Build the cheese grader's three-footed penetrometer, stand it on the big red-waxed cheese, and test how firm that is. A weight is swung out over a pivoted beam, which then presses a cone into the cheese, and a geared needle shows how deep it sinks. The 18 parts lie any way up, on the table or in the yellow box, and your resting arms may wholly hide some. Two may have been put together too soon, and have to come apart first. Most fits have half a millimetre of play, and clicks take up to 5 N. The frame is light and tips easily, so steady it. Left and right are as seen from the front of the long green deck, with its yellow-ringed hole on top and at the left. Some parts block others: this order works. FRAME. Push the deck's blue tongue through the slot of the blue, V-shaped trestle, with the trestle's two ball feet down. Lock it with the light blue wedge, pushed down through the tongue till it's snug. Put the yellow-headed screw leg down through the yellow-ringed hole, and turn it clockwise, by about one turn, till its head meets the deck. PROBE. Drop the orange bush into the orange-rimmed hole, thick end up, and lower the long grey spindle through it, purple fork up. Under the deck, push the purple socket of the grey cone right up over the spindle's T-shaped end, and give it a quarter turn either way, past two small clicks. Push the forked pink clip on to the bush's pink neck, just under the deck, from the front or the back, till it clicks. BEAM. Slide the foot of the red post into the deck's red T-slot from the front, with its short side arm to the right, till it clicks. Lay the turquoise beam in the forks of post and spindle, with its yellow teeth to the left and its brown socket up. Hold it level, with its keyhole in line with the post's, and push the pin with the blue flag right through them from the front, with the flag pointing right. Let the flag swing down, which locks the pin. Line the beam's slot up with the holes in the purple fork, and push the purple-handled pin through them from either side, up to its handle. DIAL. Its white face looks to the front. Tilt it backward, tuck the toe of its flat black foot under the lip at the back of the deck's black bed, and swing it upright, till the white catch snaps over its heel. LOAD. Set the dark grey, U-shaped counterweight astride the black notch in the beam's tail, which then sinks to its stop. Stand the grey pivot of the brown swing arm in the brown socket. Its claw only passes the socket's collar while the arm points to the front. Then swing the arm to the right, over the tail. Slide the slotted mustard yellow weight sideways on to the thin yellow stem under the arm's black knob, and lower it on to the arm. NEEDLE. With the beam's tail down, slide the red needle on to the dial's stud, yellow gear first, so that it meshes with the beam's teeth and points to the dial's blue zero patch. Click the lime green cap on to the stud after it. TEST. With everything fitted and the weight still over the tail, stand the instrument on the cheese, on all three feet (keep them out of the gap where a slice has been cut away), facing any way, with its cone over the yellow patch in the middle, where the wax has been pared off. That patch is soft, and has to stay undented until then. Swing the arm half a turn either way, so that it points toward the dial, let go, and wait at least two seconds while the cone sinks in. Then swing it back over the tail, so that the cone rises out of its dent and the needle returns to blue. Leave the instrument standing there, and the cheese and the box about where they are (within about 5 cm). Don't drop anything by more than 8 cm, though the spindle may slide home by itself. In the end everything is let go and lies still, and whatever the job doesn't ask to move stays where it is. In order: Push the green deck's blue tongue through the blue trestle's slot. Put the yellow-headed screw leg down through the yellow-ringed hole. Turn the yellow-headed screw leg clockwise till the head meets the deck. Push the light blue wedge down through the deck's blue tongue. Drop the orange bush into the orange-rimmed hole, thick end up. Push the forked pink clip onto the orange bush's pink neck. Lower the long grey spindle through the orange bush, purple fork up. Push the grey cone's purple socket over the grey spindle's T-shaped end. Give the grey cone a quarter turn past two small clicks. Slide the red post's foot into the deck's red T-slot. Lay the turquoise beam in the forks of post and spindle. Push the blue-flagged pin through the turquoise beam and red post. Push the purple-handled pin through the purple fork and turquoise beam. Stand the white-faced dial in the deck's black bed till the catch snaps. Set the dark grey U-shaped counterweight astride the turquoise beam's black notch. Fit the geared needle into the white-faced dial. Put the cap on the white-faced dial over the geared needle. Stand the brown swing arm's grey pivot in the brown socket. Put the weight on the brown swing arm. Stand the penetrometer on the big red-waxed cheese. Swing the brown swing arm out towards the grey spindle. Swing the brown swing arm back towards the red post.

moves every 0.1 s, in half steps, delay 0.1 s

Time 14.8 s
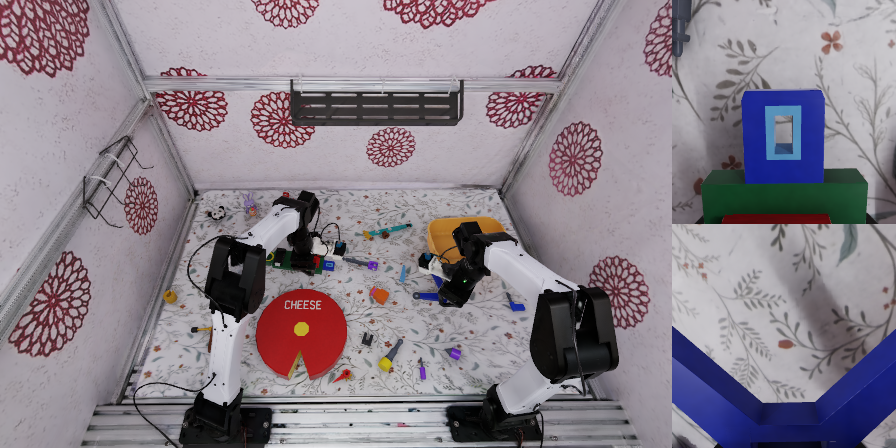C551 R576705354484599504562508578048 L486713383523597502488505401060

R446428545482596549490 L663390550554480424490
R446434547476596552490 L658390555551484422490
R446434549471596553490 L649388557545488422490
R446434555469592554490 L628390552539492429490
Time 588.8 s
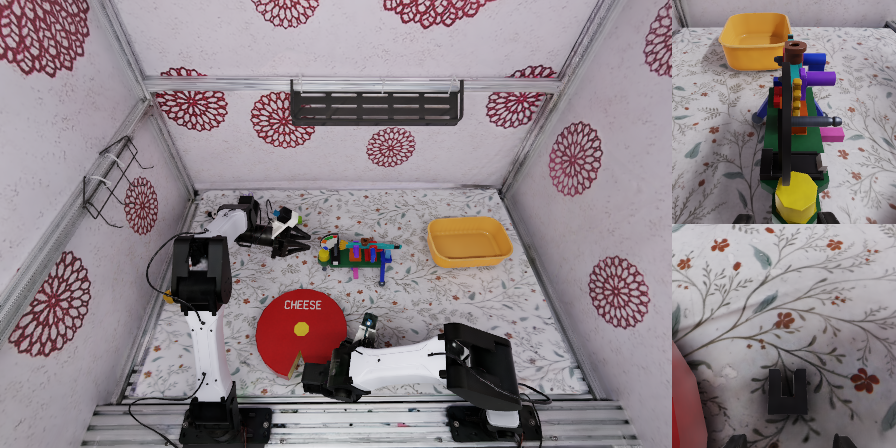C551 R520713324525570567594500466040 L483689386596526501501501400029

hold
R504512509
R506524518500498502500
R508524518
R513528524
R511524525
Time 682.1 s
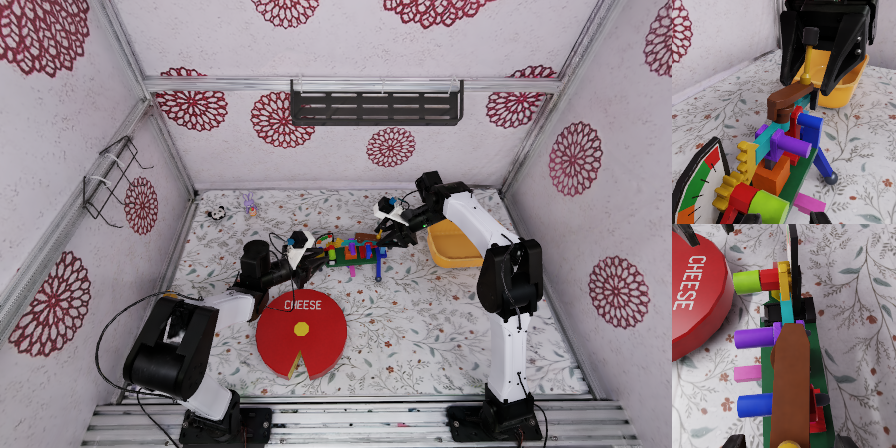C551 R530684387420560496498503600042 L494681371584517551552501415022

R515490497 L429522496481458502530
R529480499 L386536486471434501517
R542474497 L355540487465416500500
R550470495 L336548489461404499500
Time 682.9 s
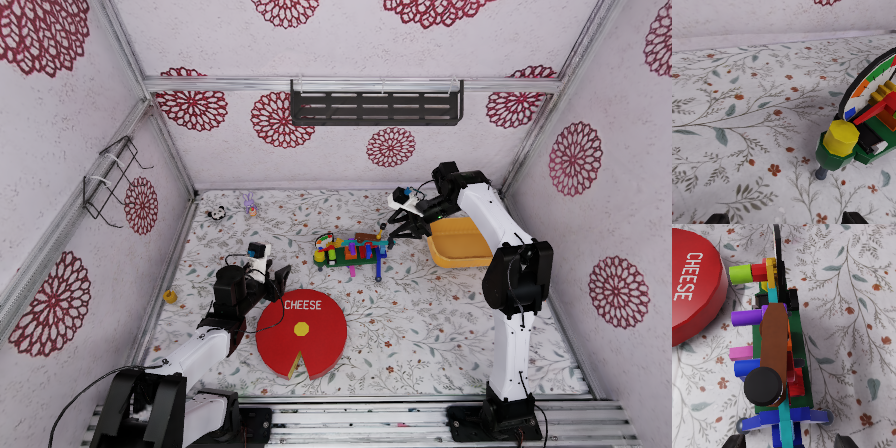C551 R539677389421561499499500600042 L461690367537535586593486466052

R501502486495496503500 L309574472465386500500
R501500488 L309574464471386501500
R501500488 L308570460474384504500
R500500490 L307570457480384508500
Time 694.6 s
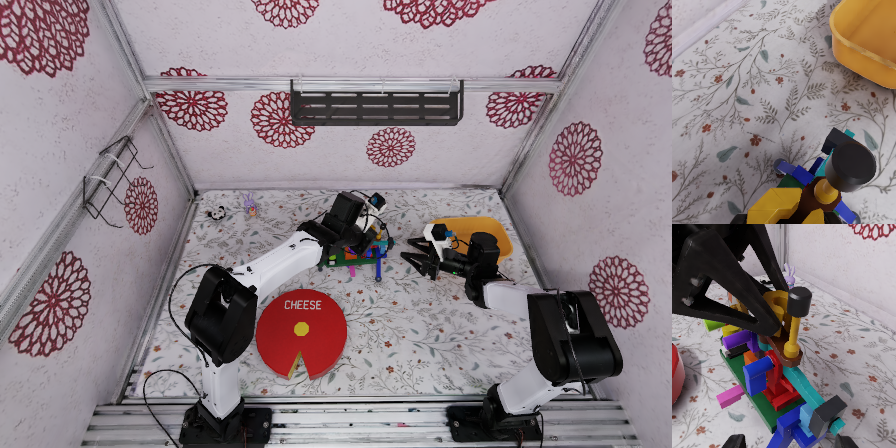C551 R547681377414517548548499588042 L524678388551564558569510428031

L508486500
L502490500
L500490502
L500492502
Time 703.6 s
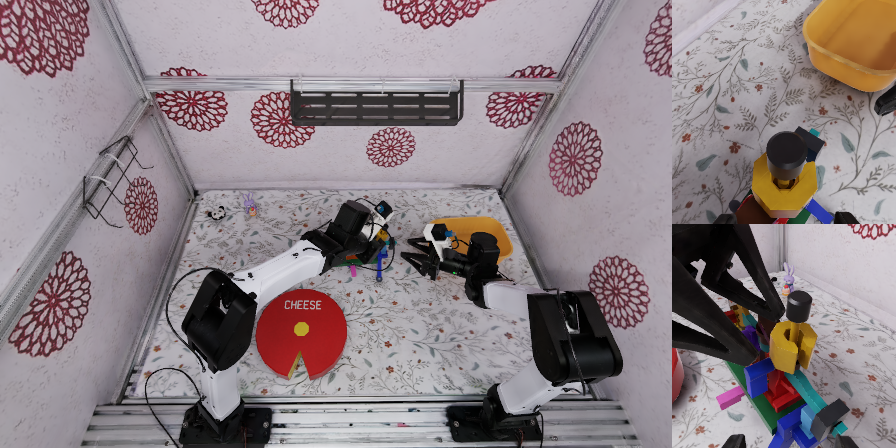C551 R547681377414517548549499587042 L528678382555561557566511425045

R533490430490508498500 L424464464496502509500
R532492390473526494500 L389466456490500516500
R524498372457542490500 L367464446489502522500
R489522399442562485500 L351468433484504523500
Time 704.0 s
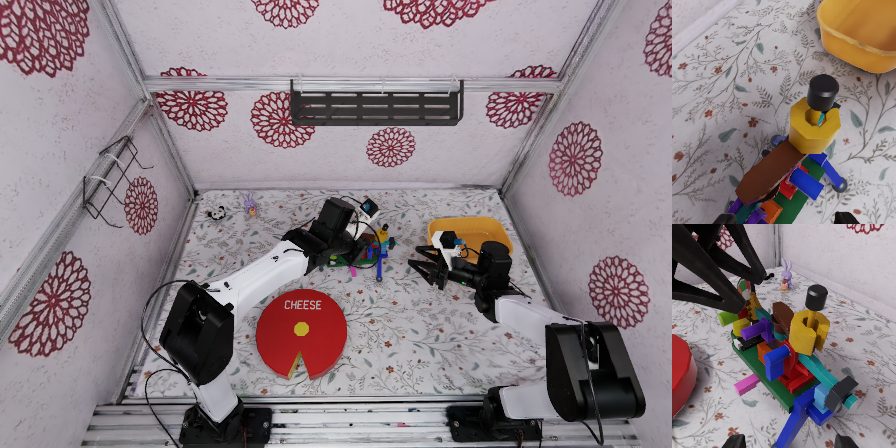C551 R551678367418520554555501584042 L516673379551564557567512427045

R461554429430578482500 L347472425480506524500
R439594482429596477500 L354482423479508522500
R439602525439614470500 L366490422475510519500
R444584575468618468500 L394496426476514515500
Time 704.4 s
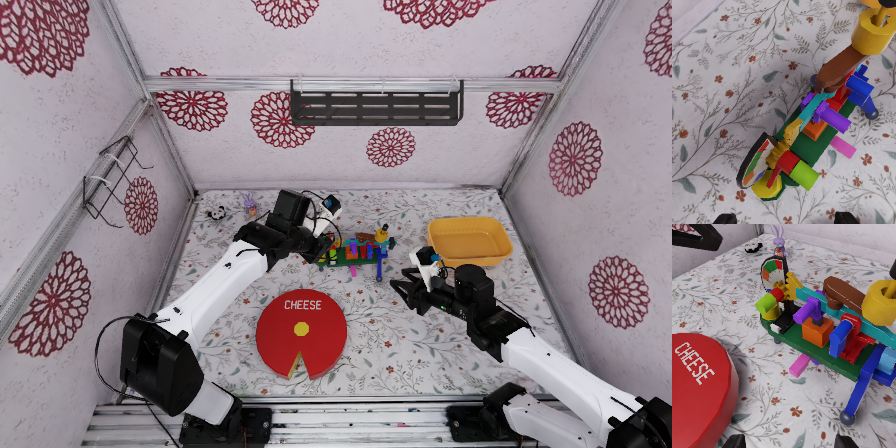C551 R536679352434541563573515567042 L491667373542572555569514429045

R441558603496616472500 L415498431479514512500
R448530617515596481500 L455496444484514507500
R457506622525574491500 L485488458491514502500
R469492606523552499500 L503484470496512499500
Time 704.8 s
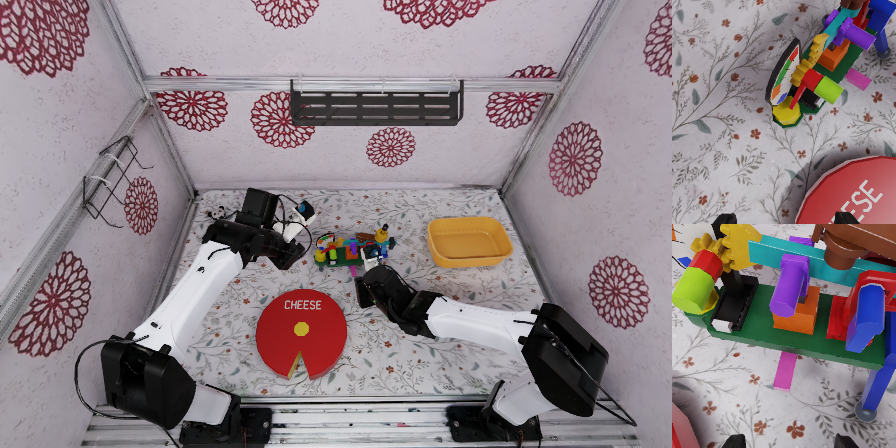C551 R519695365474558577596503529042 L477668367537580548568512427045

R471488592520534503500 L505478477500510498500
R485486556514522503500 L506476483503508497500
R497484532510514502500 L506476483503508497500
R509484514507510504500 L505476487503506497500
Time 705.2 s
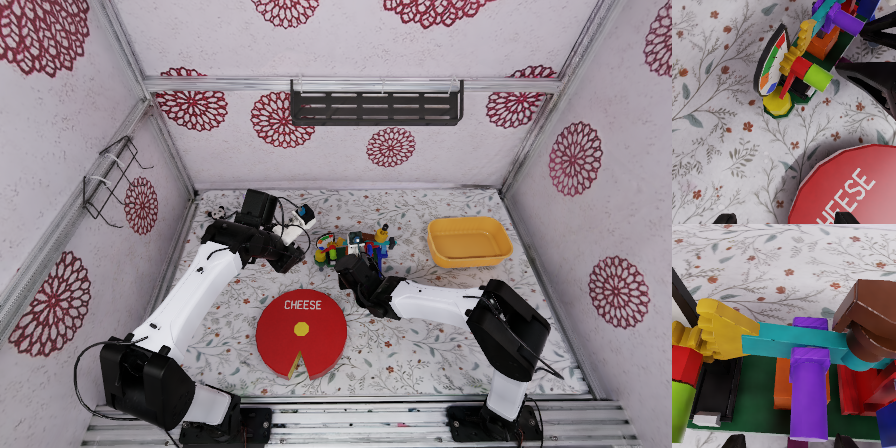C551 R513696377487553584599500515042 L477669365538581545566511425045

R510488511505508503500 L504480493
R508490510505508503500 L503490497
R508490510505508503500
R506490508503506503500 L500504500
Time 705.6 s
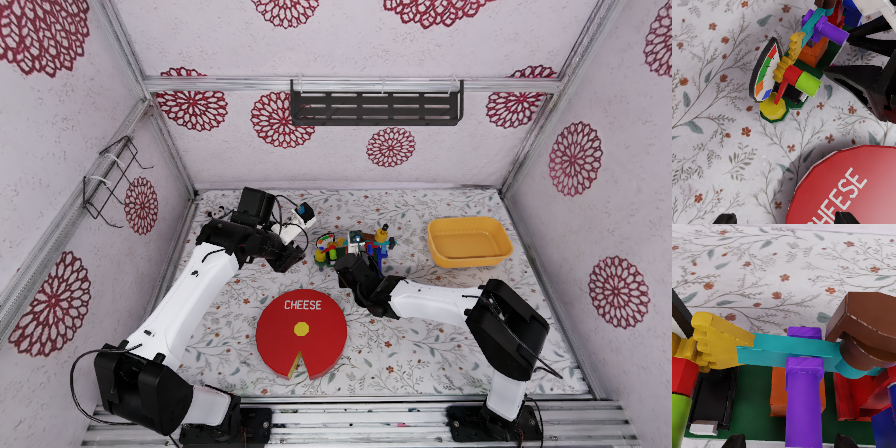C551 R513695378489552585599500513042 L477666363541579545564511424045

R504494507
R501496504
hold
hold
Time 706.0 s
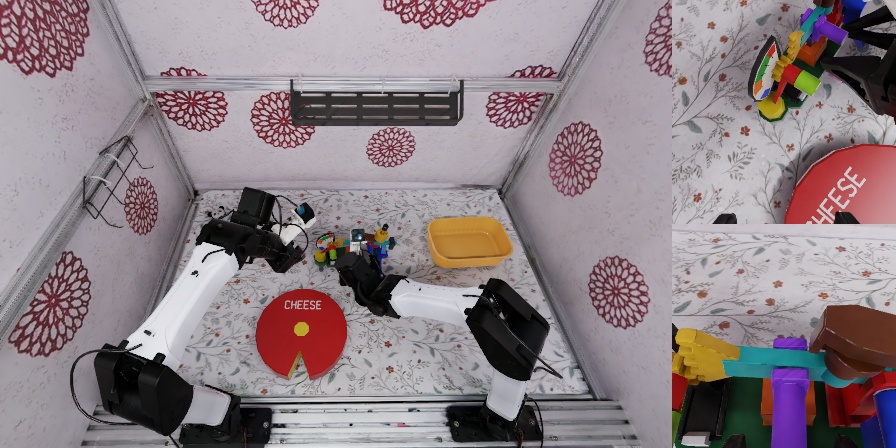C551 R514694379490550586599501511042 L477666363541580545564511424045

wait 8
R497510512
R495516521500500498500
R495516521
R497518522
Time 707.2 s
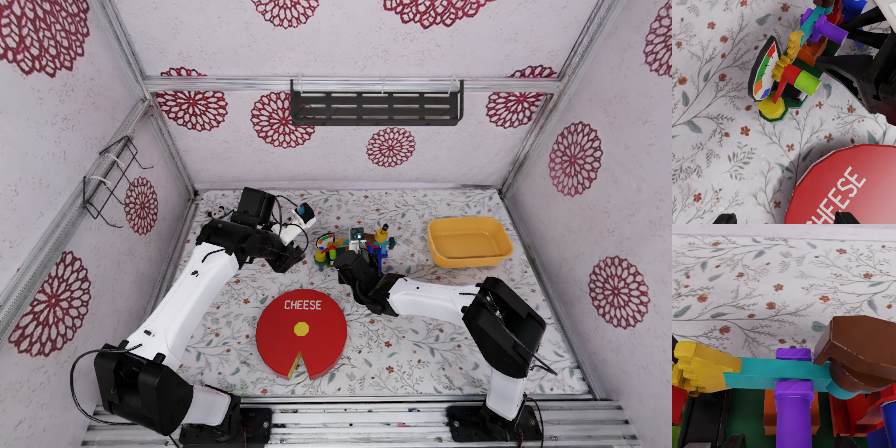C551 R513695381491550586600502510042 L477666363541580545564511424045

R497512522
R495508519
R495508519
R494510515
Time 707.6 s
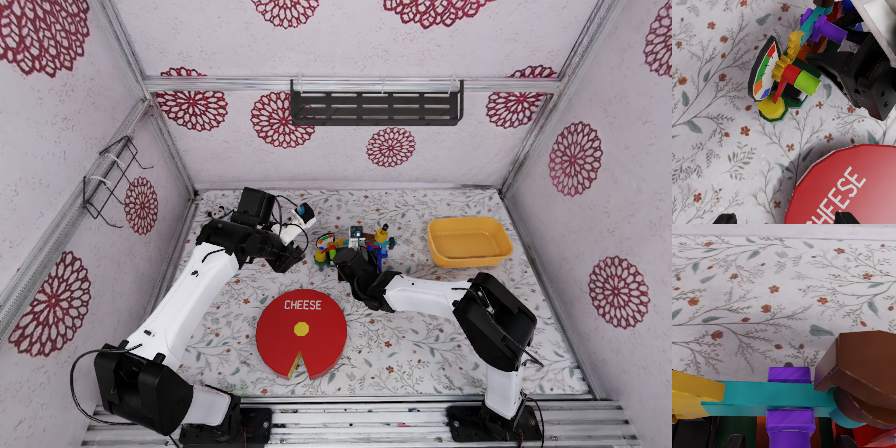C551 R514697384492550586600501508042 L477666363541580545564511424045

R494510517
R495510511
R495510511
R495510513
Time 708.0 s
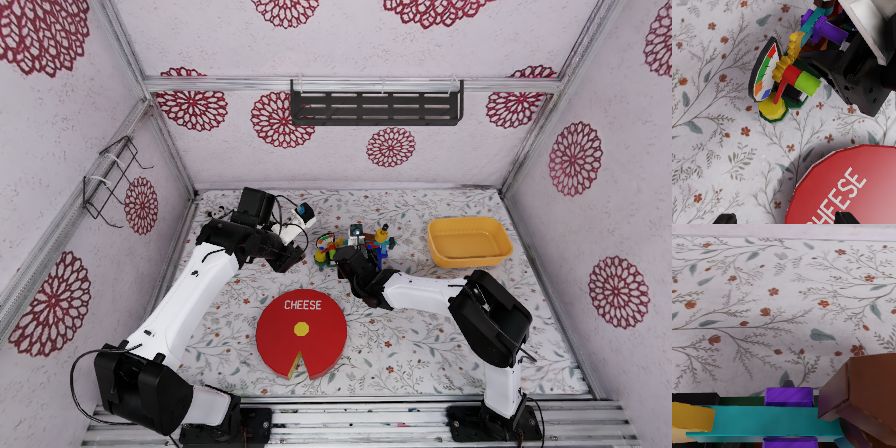C551 R513698386492550586600501508042 L477666363541579545564511424045

R495508511
R496508507
R495506503
R496504501
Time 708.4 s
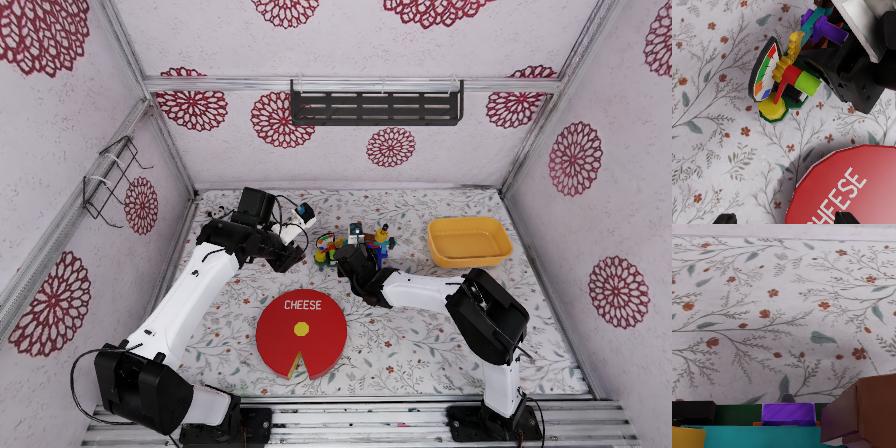C551 R513699388492550587600501508042 L477666363541580545564511424045

R496504501
R496504501
R498504500
R498504500
hold
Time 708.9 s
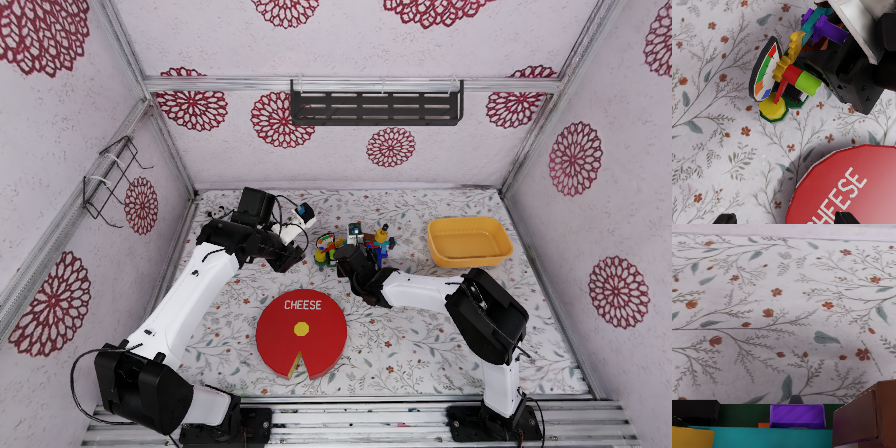C551 R513699388491550586599501510042 L477666363540580545564511424045

R500502500500498500478
R500502500500500500478
R500502500500500500488
R500502498500500500489
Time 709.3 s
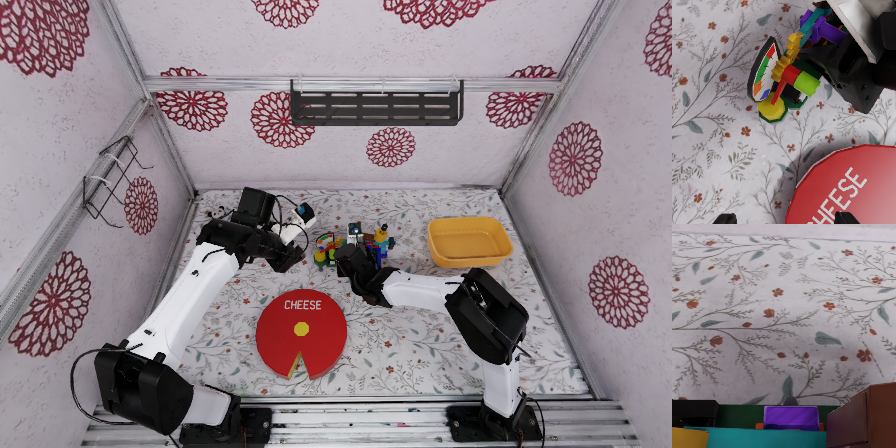C551 R513699388490550586599501511031 L477666363540580545564511424045

R500502498500500500489
R500502498500500500489
R500486498
R500470500
R500442498
R500412498
R500384498
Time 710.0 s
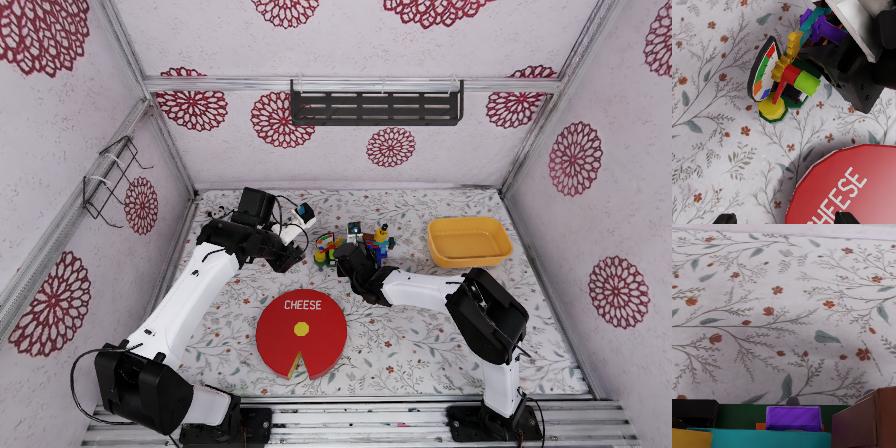C551 R513699388491552585599499511031 L477666363540580545564511424045

R502356500507500506490
R503346503512502509490
R504350509520504513490
R501356515525506516490
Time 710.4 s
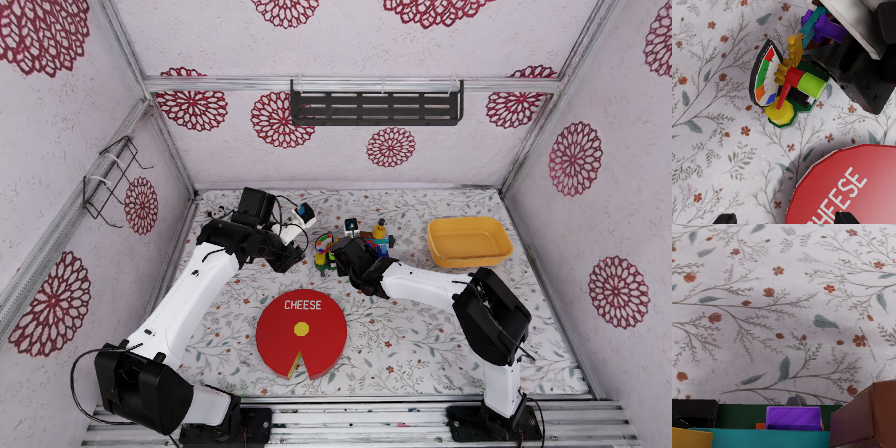C551 R513697386492560579599494514031 L477666363540580545564511424045

R500354516527506518490
R500358518527506518490
R497358520528506521490
R497358522530506521490
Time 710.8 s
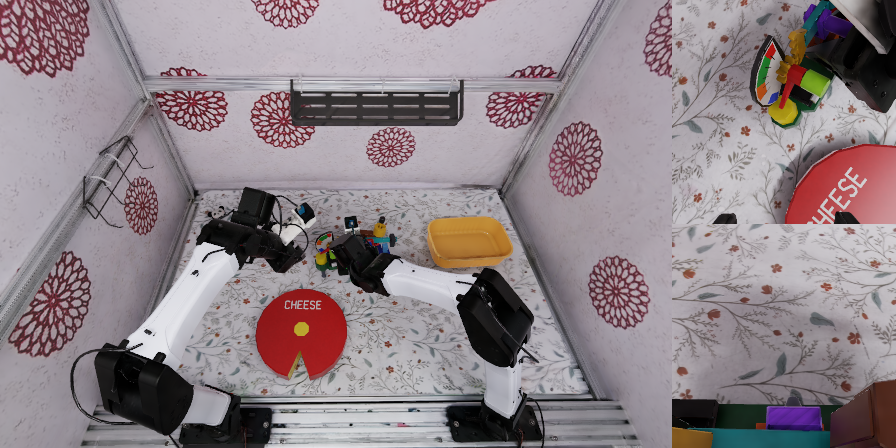C551 R513695385493562578599493514031 L477666363540580545564511424045

R497360522530506521490
R499360522532508522490
R497360522532508522490
R499366522532508522490
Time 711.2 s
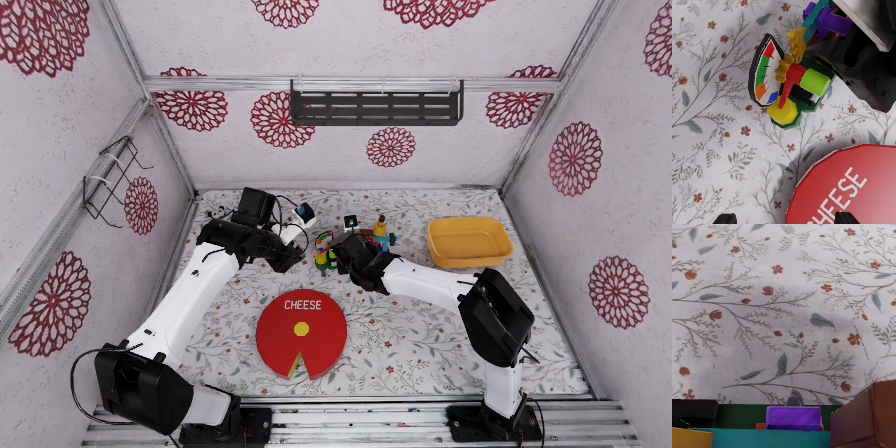C551 R513693385493562578599494514031 L477666363540580545564511424045

R502390517527508518490
R505428513520506511490
R504470507509504504490
R501504504
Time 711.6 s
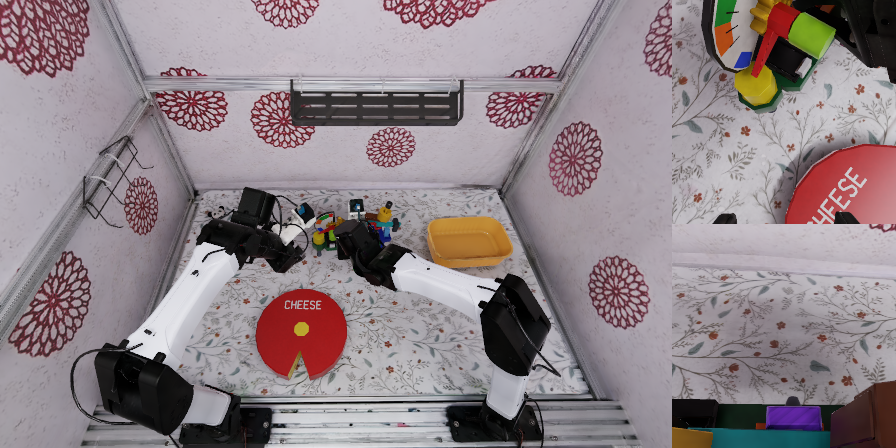C551 R513676387490550586599501511031 L477666363540580545564511424045

R496518499
R495518497
R497518497
R491502488498486500490 L491522477499504498500
R485486478500476500490 L482542453495508497500
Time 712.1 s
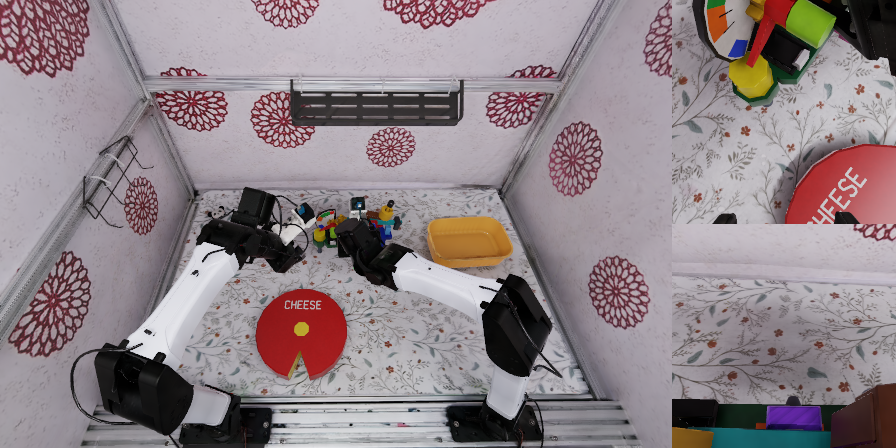C551 R513675388491549587600501510031 L477666363540580545564511424045

R477482466500464500490 L471564423494514492500
R471478456500456502490 L468556408499518487500
R464472451501448504490 L469556403506520481500
R456474449503442507490 L474558401509522478500
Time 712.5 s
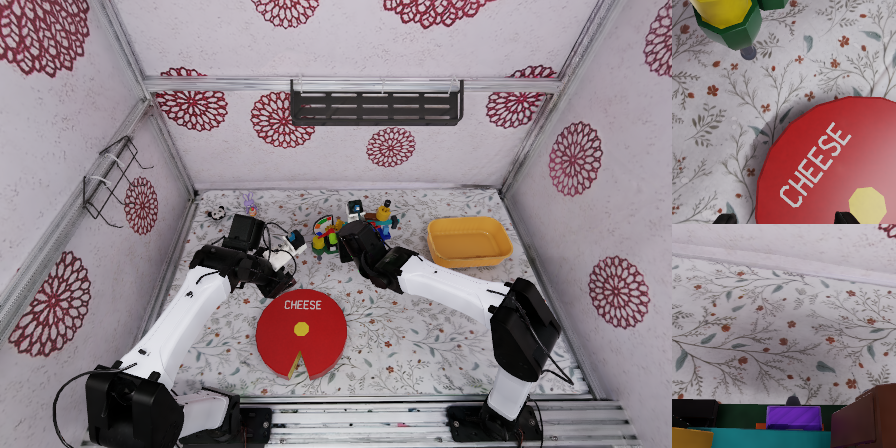C551 R511675384481551584597498523031 L471680351542583537562504422045

R453478446503434507490 L475562404512522474500
R450484443501430506490 L479562405517522471500
R446484440501428506490 L483556412519522472500
R443480437502426509490 L488548417521522472500
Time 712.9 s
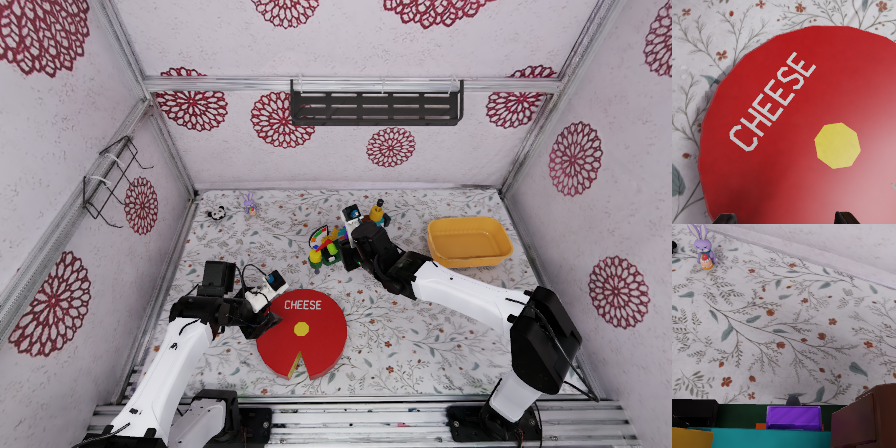C551 R508674378461552576588498547031 L463695334551578536559499419045

R440478433504422509490 L497534434520520474500
R440476431504422511490 L502528439518518475500
R441474429504420511490 L512510458515518481500
R441474425503420513490 L517496473509516486500
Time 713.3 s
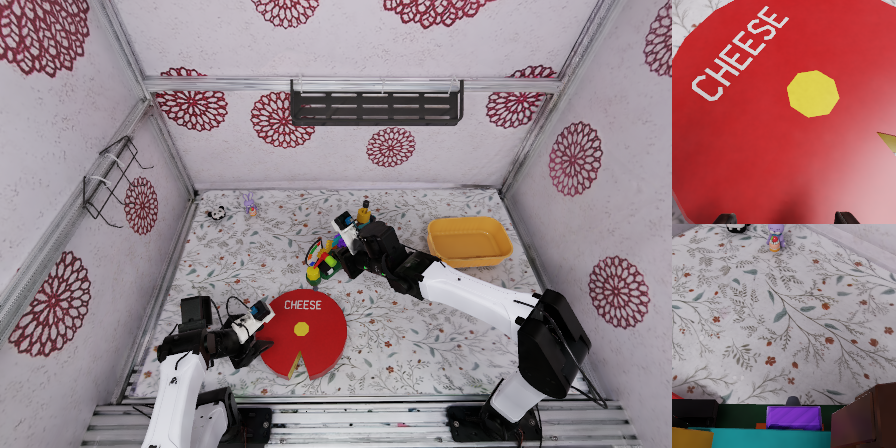C551 R503675371441554560570498571031 L458703325559569541557500418045

R444474421503418513490 L520486484507514489500
R445474417501418513490 L519486488504510491500
R446478416500418510490 L517488488502508490500
R444478415500416510490 L515488489500506492500
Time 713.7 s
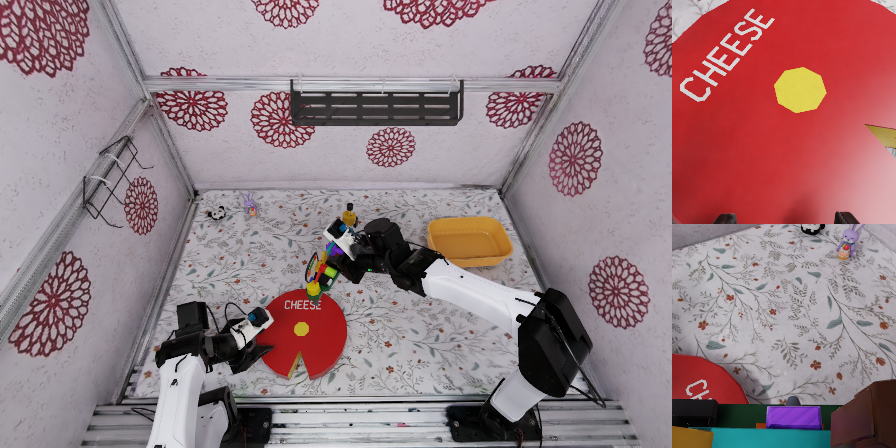C551 R498675364426554540546497589031 L459704323562567541554502416045

R441480417497416512490 L512490491500504492500
R444490415495414511490 L508492494
R449502408492414508490 L503494497
R453508403488414507490
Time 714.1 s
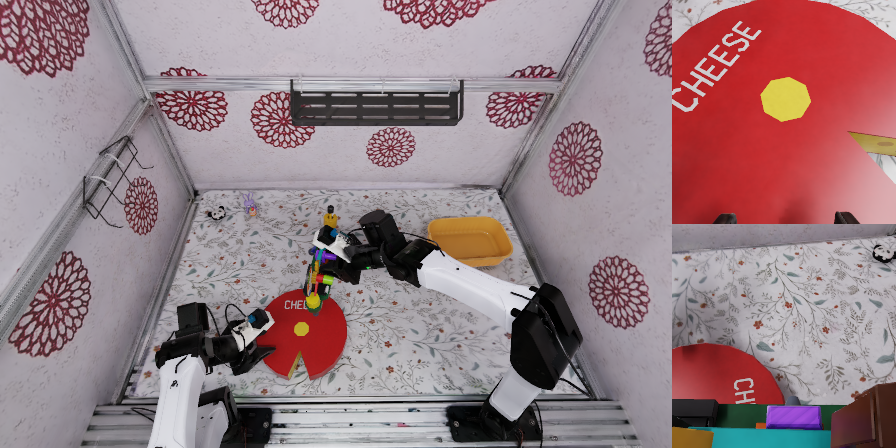C551 R491672357417553517516494599031 L461703322565564540552500414045

R456508397488416507490
R457506392486416507490
R462504389484420509490 L497498503
R464504383480422508490 L497498503
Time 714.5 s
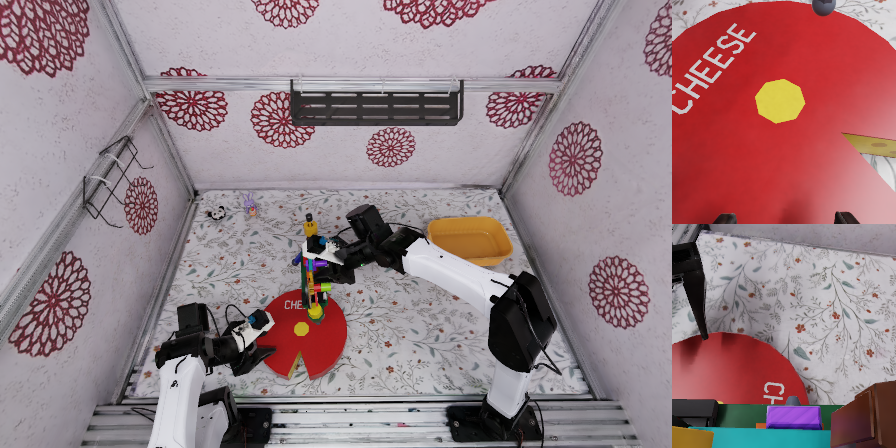C551 R486674352417556494487491599031 L461702322566564539551499414045

R469506384475428509490 L497498503
R475510387473434508490 L497498503
R483514395470442507490 L497498503
R488516401468448507490
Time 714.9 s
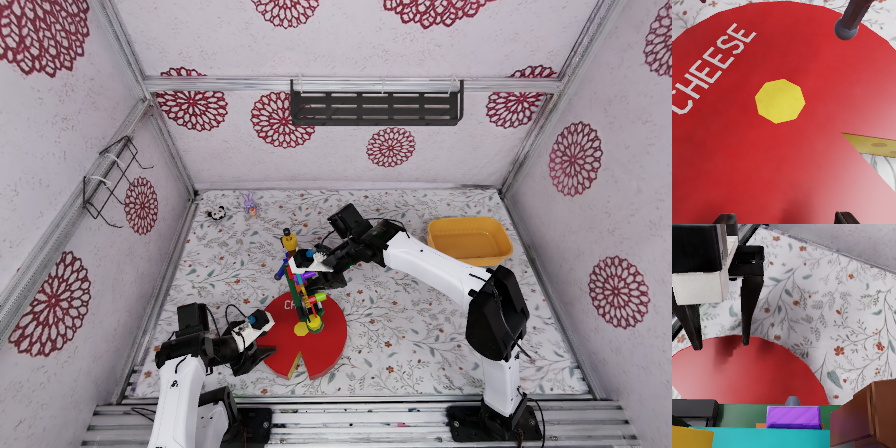C551 R480676345422558476462487592031 L461702322566564539551499414045

R493518414468458507490 L499498504
R499520424465468508490
R502520431463474510490
R503522435463478510490
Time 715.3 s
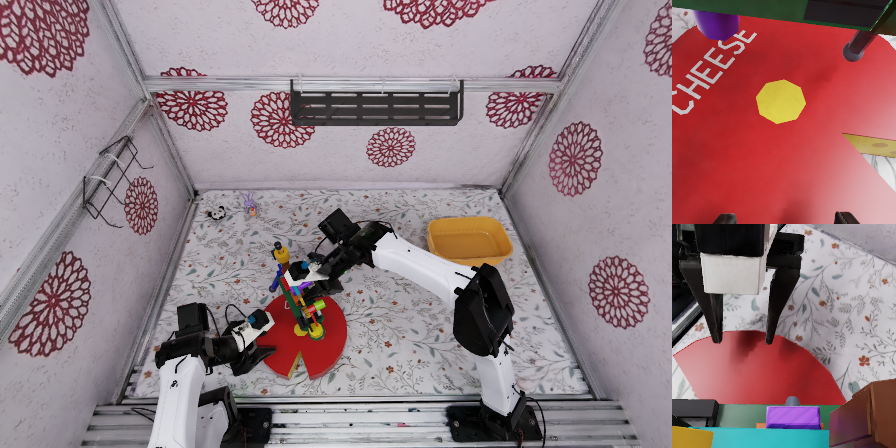C551 R479680341426560469452487587031 L461702322566564539551500414045

R502520437461480509490
R502514437461480509490
R500504438463480510490
R500500438463480510490
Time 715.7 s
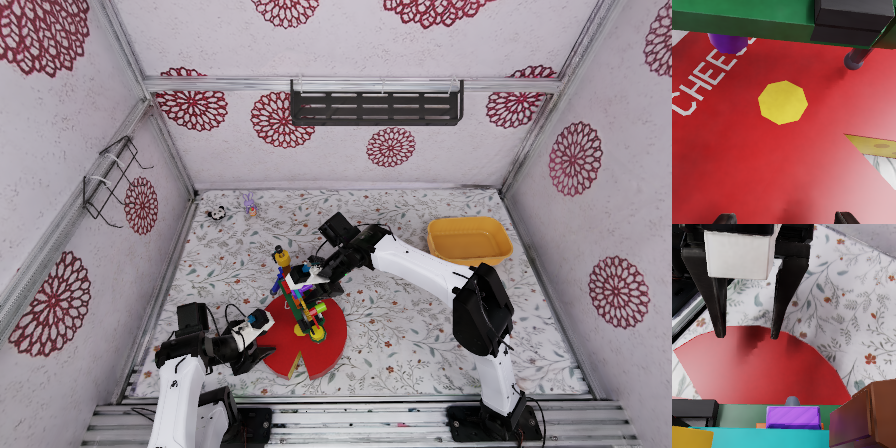C551 R479683341427560468451487586031 L461702322566564540551500414045

R500500438463482510490
R500500438461482509490
R499500440463482510490
R498492446467484511490
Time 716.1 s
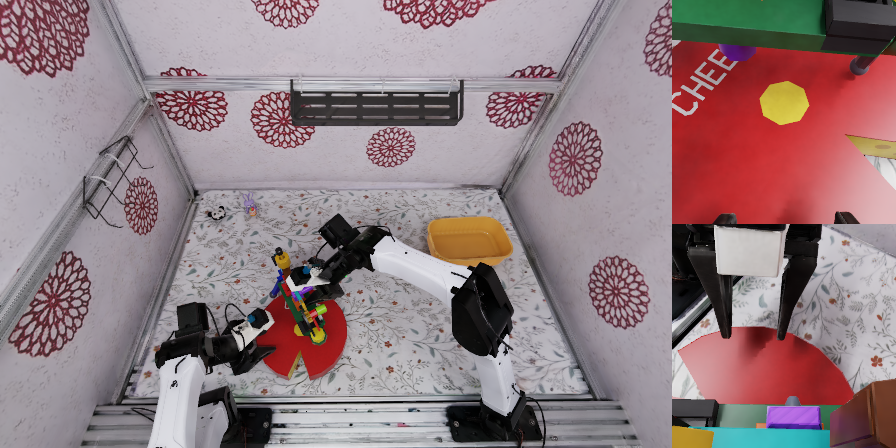C551 R479684339427559465450489586032 L461702322566564540552500414045

R500480455471486510490
R500472463477488511490
R500472473481490510490
R499474479485492511490
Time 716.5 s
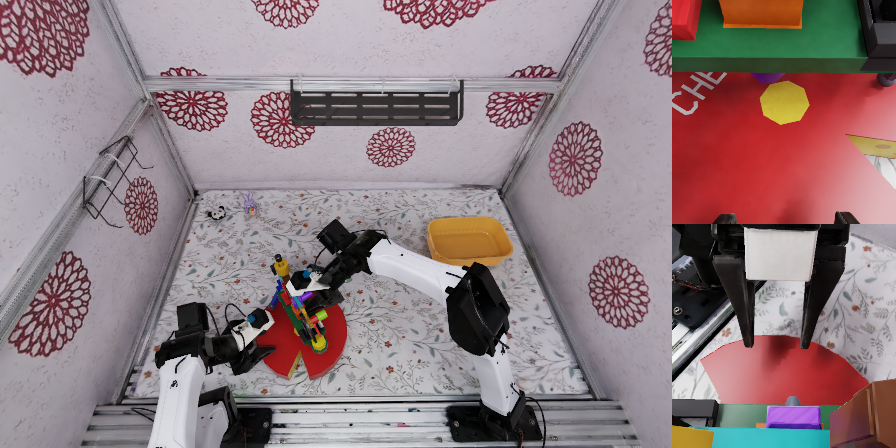C551 R479686335429556458447496585032 L461702322566564540552500415045

R497478485489494510490
R496480491492496508490
R497486495495498505490
R498490500
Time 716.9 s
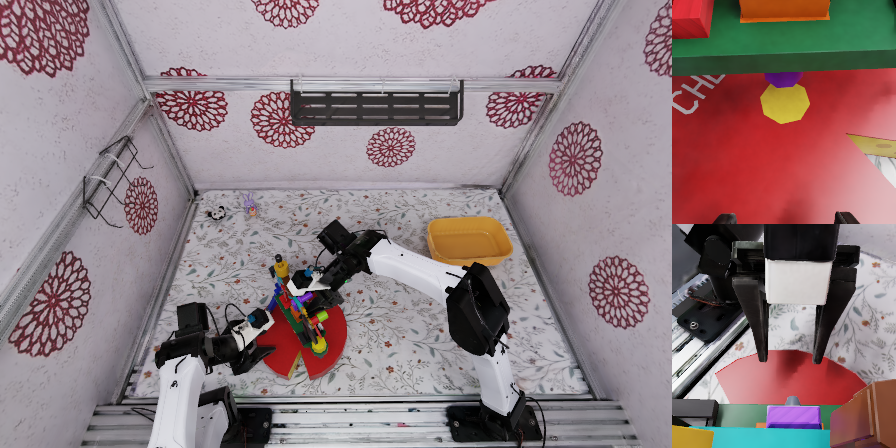C551 R479684333428551453445499583032 L461702322565564540552500415045

R500494502
R499496504
R499496504
R499496504
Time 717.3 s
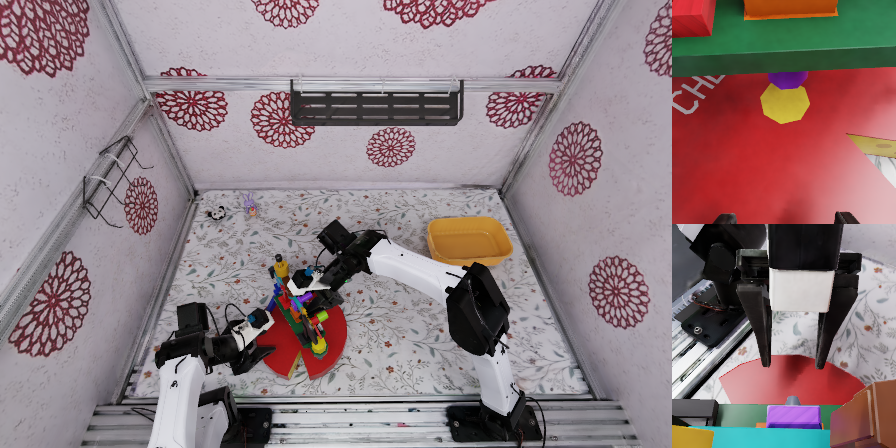C551 R479683333428550452444499583032 L461702322565564540552500415045

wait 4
R500508500
R500512498500500502490
R500520498
R500526500
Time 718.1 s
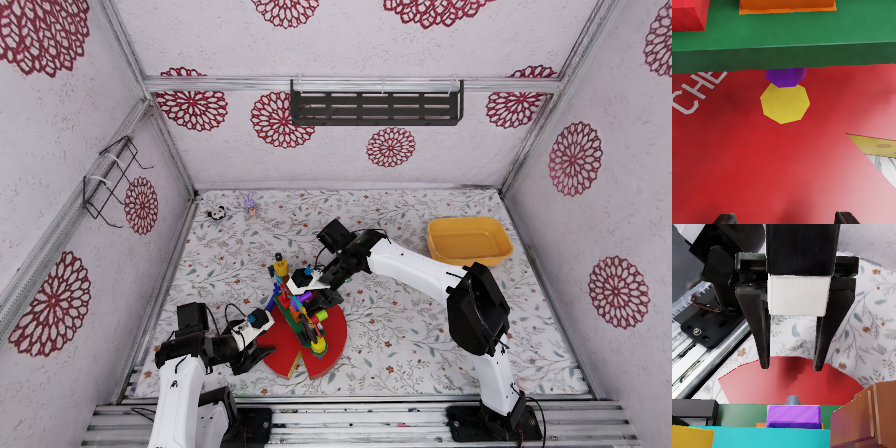C551 R479682333428550452444499583032 L461702322565564540552500415045

R500530498
R500530498
R500530498
R502530499
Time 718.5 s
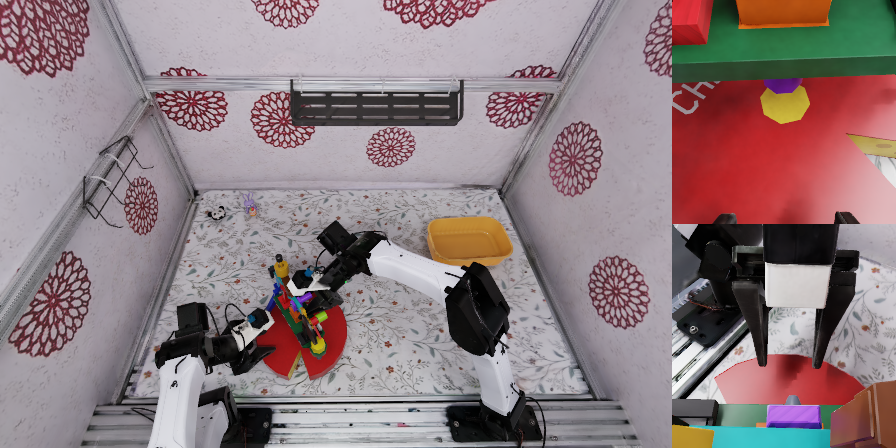C551 R478684333427550453445498583032 L461702322565564540552500415045

R502530499
R503528497
R501524496
R501522496
